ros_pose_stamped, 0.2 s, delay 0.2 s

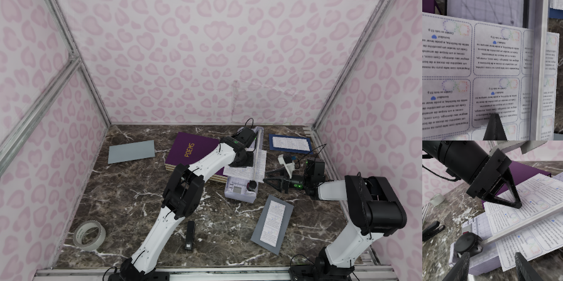R 348 -178 107, 36 89 -26, 80 -44 -41, 51. L 437 -99 77, 30 -35 -88, -25 -93 28, 0. Camera -112 101 889, 65 -5 -76, -5 -100 3
right_pose: {position: {x: 0.3477, y: -0.1780, z: 0.1067}, orientation: {x: -0.739, y: -0.289, z: -0.419, w: 0.441}}
right_gripper: {position: 0.0515}
left_pose: {position: {x: 0.4373, y: -0.0994, z: 0.0766}, orientation: {x: 0.965, y: -0.101, z: 0.175, w: 0.165}}
left_gripper: {position: 0.0000}

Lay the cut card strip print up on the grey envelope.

right_pose: {position: {x: 0.4114, y: -0.2303, z: 0.1002}, orientation: {x: -0.720, y: 0.010, z: -0.265, w: 0.641}}
right_gripper: {position: 0.0451}
left_pose: {position: {x: 0.4235, y: -0.0872, z: 0.0530}, orientation: {x: 0.970, y: -0.101, z: 0.158, w: 0.153}}
